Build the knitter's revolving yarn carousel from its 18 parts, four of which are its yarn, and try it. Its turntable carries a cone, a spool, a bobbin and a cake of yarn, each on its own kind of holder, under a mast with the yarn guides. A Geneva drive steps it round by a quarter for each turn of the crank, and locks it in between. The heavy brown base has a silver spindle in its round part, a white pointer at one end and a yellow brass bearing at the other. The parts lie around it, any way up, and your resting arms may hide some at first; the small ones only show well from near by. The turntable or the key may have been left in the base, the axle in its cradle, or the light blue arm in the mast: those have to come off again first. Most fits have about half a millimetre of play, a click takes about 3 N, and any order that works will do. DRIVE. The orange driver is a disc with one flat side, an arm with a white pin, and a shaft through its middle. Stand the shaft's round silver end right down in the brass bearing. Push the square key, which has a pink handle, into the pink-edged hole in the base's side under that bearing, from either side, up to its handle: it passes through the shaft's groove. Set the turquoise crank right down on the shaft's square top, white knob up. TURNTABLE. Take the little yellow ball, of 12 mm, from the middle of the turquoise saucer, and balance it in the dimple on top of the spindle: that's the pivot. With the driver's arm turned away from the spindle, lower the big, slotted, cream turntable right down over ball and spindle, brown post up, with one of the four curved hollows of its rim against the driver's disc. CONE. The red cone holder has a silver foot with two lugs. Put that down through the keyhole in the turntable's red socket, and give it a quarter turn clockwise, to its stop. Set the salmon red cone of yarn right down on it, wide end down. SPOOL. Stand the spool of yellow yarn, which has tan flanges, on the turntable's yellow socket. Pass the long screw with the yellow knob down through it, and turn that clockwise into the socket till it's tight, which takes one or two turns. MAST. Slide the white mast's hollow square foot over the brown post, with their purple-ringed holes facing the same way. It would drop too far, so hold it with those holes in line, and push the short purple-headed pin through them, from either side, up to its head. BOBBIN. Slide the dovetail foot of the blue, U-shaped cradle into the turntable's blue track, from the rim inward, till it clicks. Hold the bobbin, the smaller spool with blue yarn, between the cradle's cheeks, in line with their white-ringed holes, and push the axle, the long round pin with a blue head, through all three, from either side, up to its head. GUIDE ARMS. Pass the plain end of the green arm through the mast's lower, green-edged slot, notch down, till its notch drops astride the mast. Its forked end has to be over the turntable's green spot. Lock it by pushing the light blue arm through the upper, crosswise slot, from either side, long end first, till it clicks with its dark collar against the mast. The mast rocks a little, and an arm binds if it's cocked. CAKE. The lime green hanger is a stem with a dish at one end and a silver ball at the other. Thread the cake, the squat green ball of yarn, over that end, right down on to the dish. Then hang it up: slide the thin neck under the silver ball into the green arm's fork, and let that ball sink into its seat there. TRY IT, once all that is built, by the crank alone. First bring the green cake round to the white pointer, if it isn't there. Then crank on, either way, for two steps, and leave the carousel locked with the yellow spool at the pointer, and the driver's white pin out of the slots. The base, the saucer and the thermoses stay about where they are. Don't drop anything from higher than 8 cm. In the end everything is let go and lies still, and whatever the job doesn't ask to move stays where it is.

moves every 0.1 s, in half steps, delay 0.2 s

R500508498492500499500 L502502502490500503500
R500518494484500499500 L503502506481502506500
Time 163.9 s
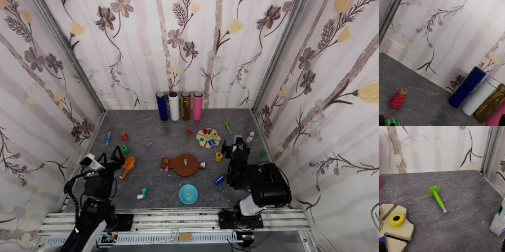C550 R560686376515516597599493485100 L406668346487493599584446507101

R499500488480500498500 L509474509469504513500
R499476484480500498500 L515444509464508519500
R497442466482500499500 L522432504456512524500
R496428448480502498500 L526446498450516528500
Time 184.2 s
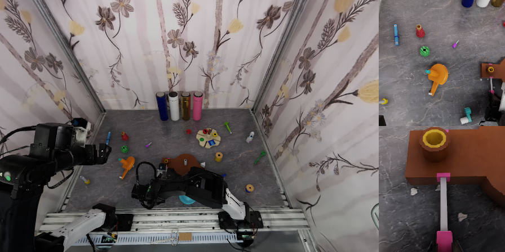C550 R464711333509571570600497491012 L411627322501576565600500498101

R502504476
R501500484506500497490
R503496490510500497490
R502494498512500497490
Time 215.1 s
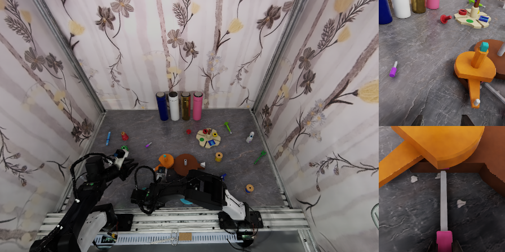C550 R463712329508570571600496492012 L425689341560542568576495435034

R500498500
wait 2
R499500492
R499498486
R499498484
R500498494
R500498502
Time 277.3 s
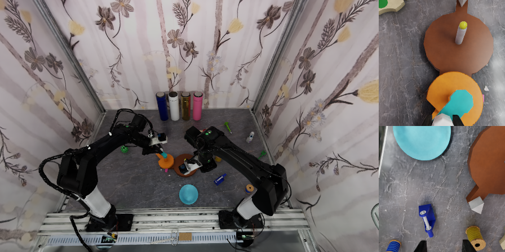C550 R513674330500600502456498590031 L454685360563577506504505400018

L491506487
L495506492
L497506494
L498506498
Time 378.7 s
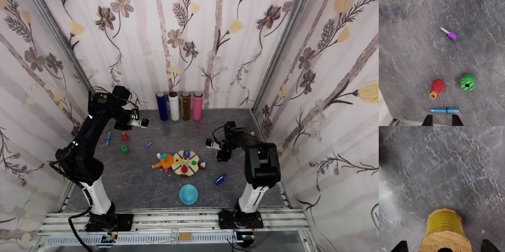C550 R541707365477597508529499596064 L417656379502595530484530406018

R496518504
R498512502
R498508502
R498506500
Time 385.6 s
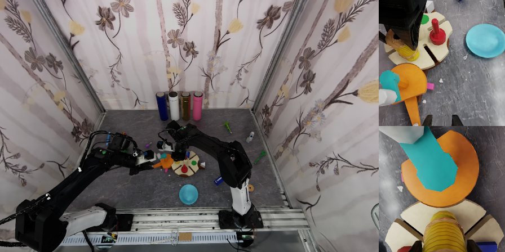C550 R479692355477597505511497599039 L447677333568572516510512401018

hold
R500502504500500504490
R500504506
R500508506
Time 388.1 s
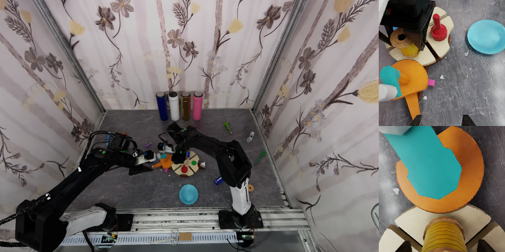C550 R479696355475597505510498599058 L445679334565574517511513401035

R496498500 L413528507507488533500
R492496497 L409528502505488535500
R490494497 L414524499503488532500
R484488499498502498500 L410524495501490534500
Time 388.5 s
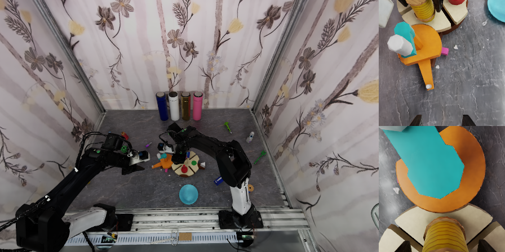C550 R479697355476597505510498599059 L433682336552582525517519403035

R476484498 L407524488499490536500
R472480498498502496500 L411522487497490534500
R478462494 L407520480495492534500
R487446491497502494500 L406520476493492536500
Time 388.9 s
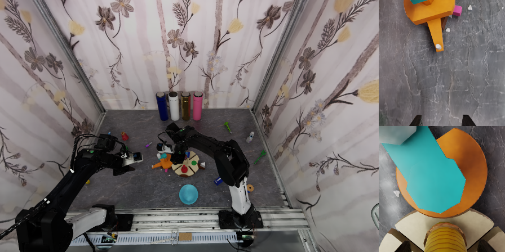C550 R477697355476597504510499600059 L420684337537588529521523405035

R493440491497502494500 L412518477493492534500
R507428493500502496500 L416516477491494533500
R523422488 L415512481489494533500
R533412487502502498500 L411510483487494533500
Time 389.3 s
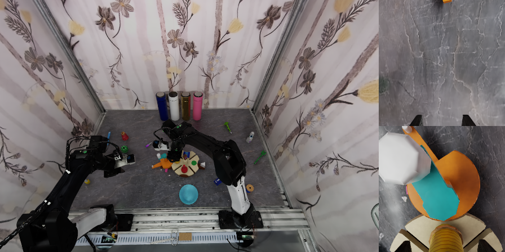C550 R474690355476597503509499600059 L408686335520593529524524406035

R543408486 L407508486483494533500
R551406484508502505500 L400504492481494535500
R554414482508502505500 L408496498483494533500
R537436485508500503500 L406494498481496533500
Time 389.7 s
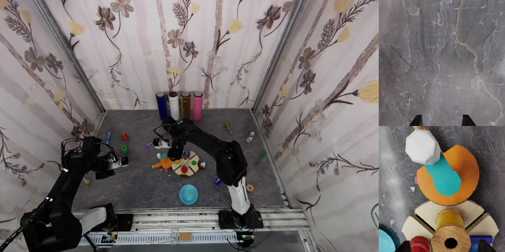C550 R477683354478598501510501599059 L395688332505597524526522406035

R523462484 L404494494479496530500
R513480487 L406494492478496528500
R511484491 L405496488478496526500
R511482491 L407496488478496524500
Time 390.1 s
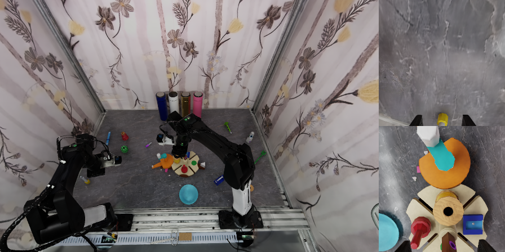C550 R481676353476597504511498599059 L382688333490598515527517405035

R509482493 L413496485478496522500
R508482495 L437494489485498517500
R506482497 L449500488487500513500
R504484498 L457504488487500509500
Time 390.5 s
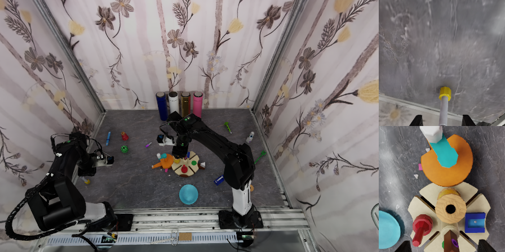C550 R482676352477597503510499599059 L370688332479598505529511405035

R502490500 L457508490487498507500
L462506493489498507500
L466502495493498507500
L470500496496498506500
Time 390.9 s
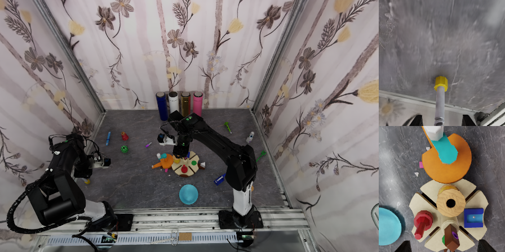C550 R483673352476597505511497599059 L365690330476597498530506405035

L470502496494498505500
L472504494492498503500
L474504494492498503500
L478500496494498503500
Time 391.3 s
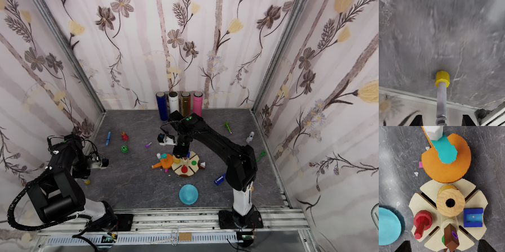C550 R483673352476597505511497599059 L362691329474597496531505405035

L482496499
L486494499
L488494499
L488494499
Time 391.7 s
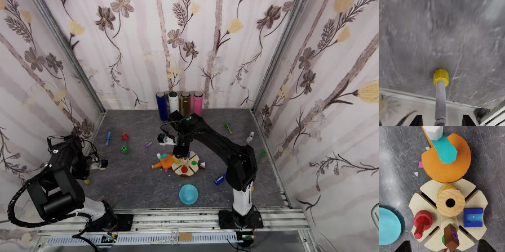C550 R483673352476597505511497599059 L361692329473596494532503405035

L490494499
L494496498
L500498496
L502500494
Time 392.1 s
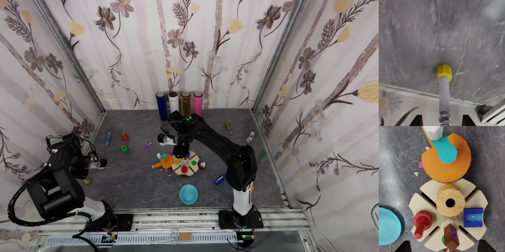C550 R483673352476597505511497599059 L359692329472596494532503405035

L502502496
hold
hold
hold
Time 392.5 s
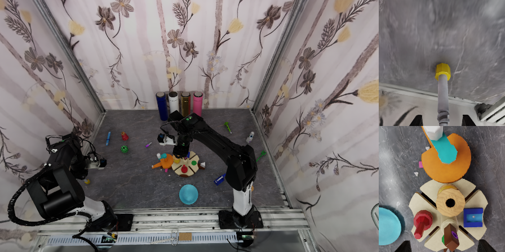C550 R483673352476597505511497599059 L359691329472596493532502405035

L496522496500502500500
L493538493498504502500
L491552493
L492548495
L490540499
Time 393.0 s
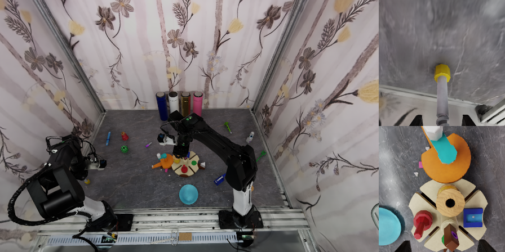C550 R483673352476597505511497599059 L359694328472596492532502405035

L490532501
L492532499
L494530500
L496528500
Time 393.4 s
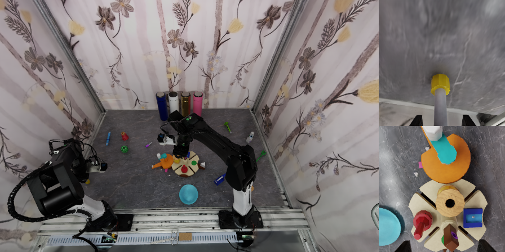C550 R483673352476597506511497599059 L357699328472596492531501405035

L496528498
L496528496
L498524496
L498516498
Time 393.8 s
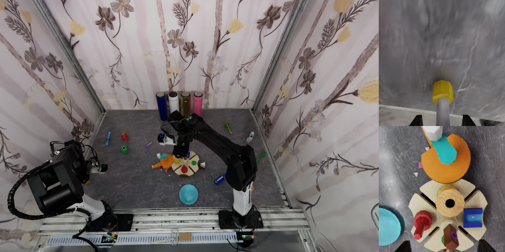C550 R483673352476597505511497599059 L356702328472596492531501405035

L500512498
L502510496
L502510496
L504510494
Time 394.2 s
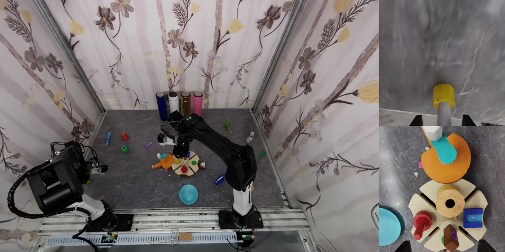C550 R483674352476597505511497599059 L356703328471596493530502405036

L502508494
L502506496
hold
hold
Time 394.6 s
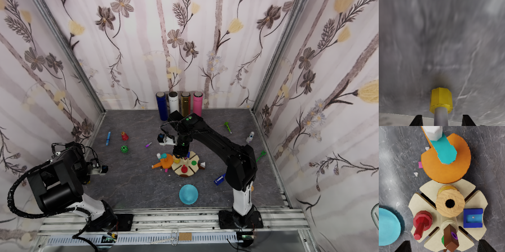C550 R483674352476597505511497599059 L356705327472596492530501405036

hold
hold
R494494500497508508477 L500500500500500500465
R490490499495516514477 L500500500500500500465
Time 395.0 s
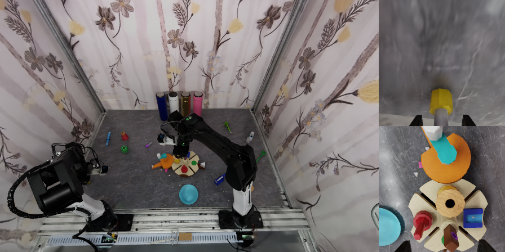C550 R483674352476597505511497599059 L356705327472596493530502405036

R491480493490526523487 L500500500500500500484
R495474486487536531500 L500500500500500500490
R504464478485540537500 L506488495498498498490
R506448476487542541500 L513478491499498494490
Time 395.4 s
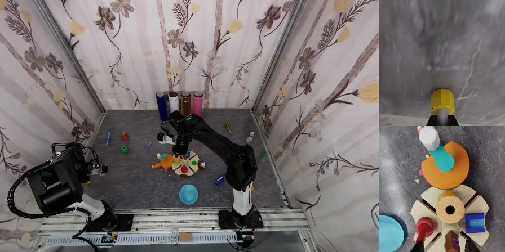C550 R481674352472596504517500599036 L356705327472596493530502405011

R502442478486542543500 L526454502509494491490
R500446476482542543500 L533432517523488488490
R502452474480540543500 L545422534539484485490
R502456472478538542500 L557426541550480482490
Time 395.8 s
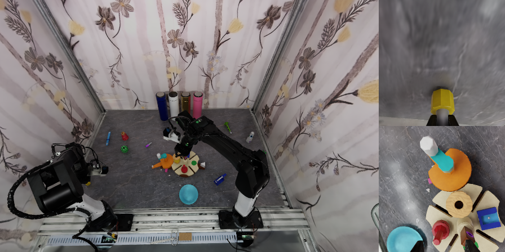C550 R483669350458590505536511593036 L358703326474596491531500405011

R504454470476536544500 L569440540552478476490
R504450470476534544500 L575450540552478472490
R504450470476534546500 L583458535551482468490
R503452468476532546500 L588460533549484464490
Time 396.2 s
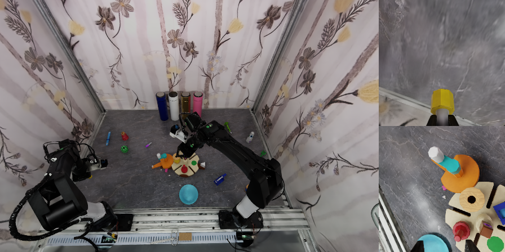C550 R486665346444582505549529582036 L363694329479597511539519410011

R498452472474530546500 L588456533549486462490
R494448479474528546500 L588450533550486460490
R478444494472526546500 L590448532550490460490
R469440505470524548500 L592444530550492458490
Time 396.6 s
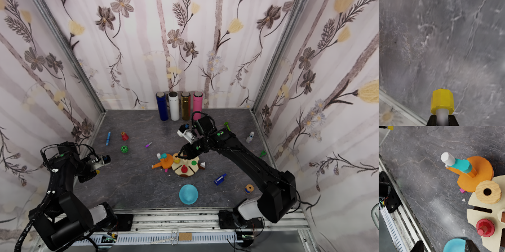C550 R488660342430571506555548568036 L374690330490595531550531419011

R453434514468520547500 L592442528550494456490
R446430522466516547500 L592438528550496454490
R440428525464512545500 L590434530550500454490
R437430529462510545500 L588428533550502454490
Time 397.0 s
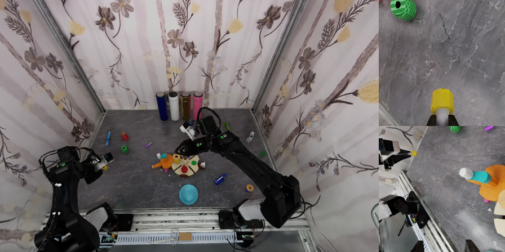C550 R484654343418557506551568552036 L386685331503587550559539429011

R437426529464506541500 L583420543548506452490
R442418525466504541500 L578414553546508452490
R454428516479500532500 L558428547537508461490
R461434511479496530500 L556426549533510463490
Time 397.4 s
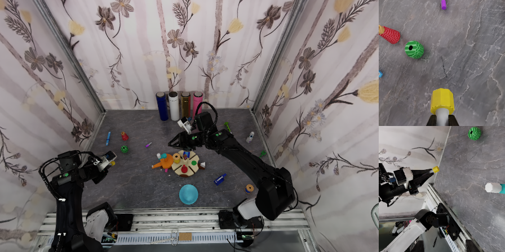C550 R476649348410543501541585532036 L397679334518573566567540437011

R461438509480494528500 L560420551533512463490
R465444507482494525500 L556422549531514466490
R463444505480492524500 L560416547529518464490
R464440503476492526500 L564412546527520462490
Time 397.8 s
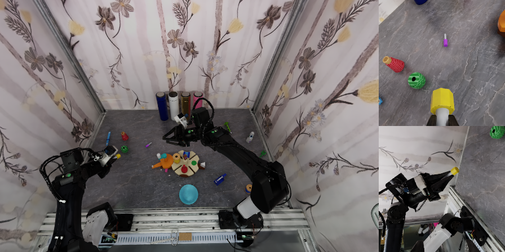C550 R470643352405532497531593519036 L404674340531561573571536440011

R468444503480492522500 L559416539525520466490
R480456498491494517500 L567408536525524464490
R490466495499496512500 L572398532525526462490
R495470494505496508500 L564404525525524468490
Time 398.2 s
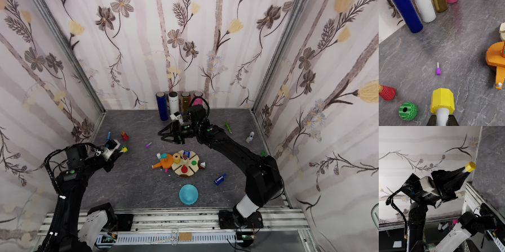C550 R466640353403523491523597506036 L412669345545551573572527436011

R496474496507498507500 L569396520525528468490
R496478496507498507500 L573390514523530466490
R496480496507498507500 L563400511523528470490
R496482496507498507500 L568400504519532469490
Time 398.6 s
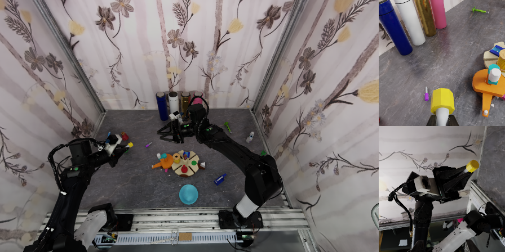C550 R465638353403521490521598505036 L420663348559540570570518430011

R498486496506498504500 L570398498517534467490
R500490498 L560408497516530473490
R502492498 L561412489516532475490
R502494498 L555416485516530477490
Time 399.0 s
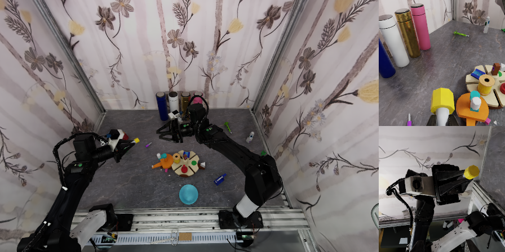C550 R464637353402519490519598507036 L430657350573530562562509422011

R502494498 L555420485514530479490
R502494498 L543428486515524485490
R502494498 L537432487515520487490
R502496498 L533436487515520489490
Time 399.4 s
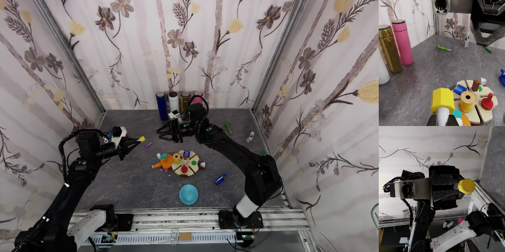C550 R464637353402519489518598507036 L437652349582522553554503416011

R502496498 L533438485515520489490
R502496498 L529442486515518489490
R502496498 L527444486515516491490
R502496498 L525446486513516491490
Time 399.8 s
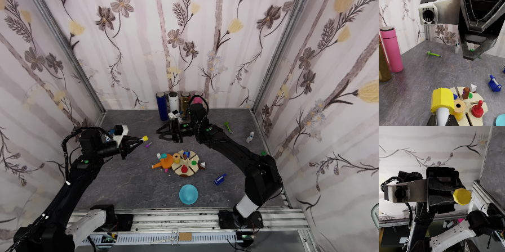C550 R464636353402519489518598507036 L441649348586519547548500412011

L525448486513516491490
L523448488513516491490
L519448490515514493490
L513452491516510495490
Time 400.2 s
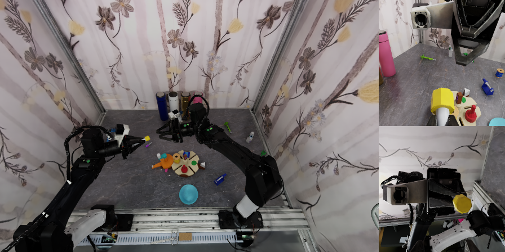C550 R465636353402519489518598508036 L443648347589517543544497410011

L511452491516508495490
L509454491516508497490
L509454491516508497490
L509462491514506497490
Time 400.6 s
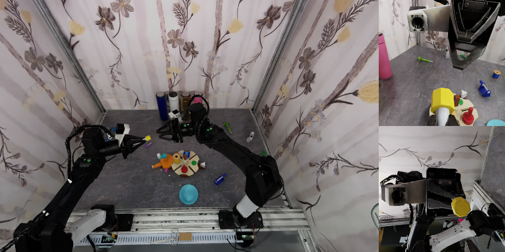C550 R465636353402519489518598508036 L444647347590516542543496410011

L507476493510504499490
L502490494
L500494498
L498496498
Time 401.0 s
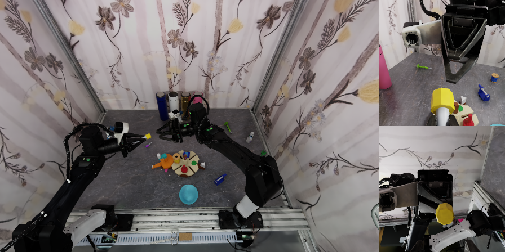C550 R465636353402519489518598508036 L445643347591512539540501408011

hold
hold
hold
hold
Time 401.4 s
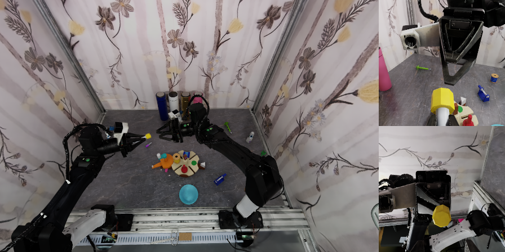C550 R465636353402519489518598508036 L445642346591512539539502408011

L500504502
hold
hold
L498504502
L498502502
L500502502
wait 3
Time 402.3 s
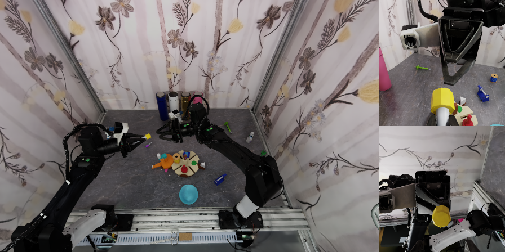C550 R465636353402519489518598508036 L445642346591512539539502408011

R482502499
R468504495500500504500
R458504495
R462506501
R467514509496506502500
R471516516496506502500
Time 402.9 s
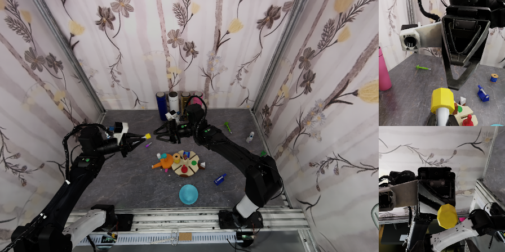C550 R461634350402517488516598509036 L445642346591512539539502408011

R471516514496506500500
R469516513
R469516511
R471512512
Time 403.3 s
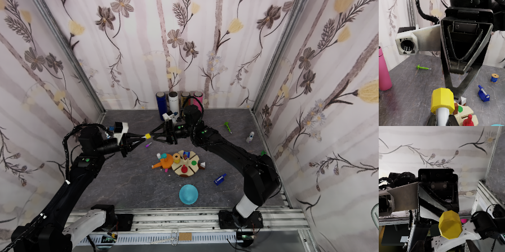C550 R458635349402517488516598509036 L445642346591512540540502408011

R477508512
R481508512
R485506515
R487508513
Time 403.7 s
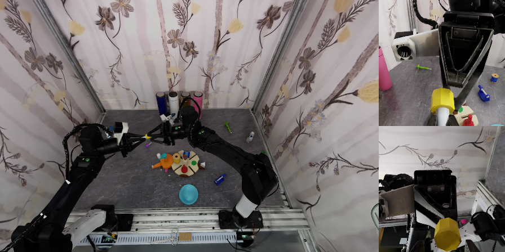C550 R456636349402517488516598508036 L445642346591512540540502408011

R487508513
R487508511
R487508511
R491508509
R496504506
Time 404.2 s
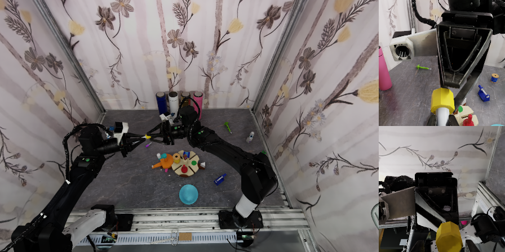C550 R455636350402517489516598508036 L445642346591512540540502408011

hold
hold
hold
hold
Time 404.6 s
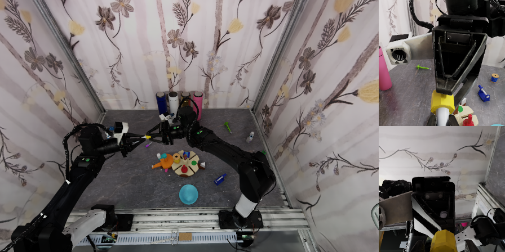C550 R454637351402517490516598507036 L445642346591512540540502408011

hold
R500500500500500500464
R500500500500500500464
R500500500500500500480
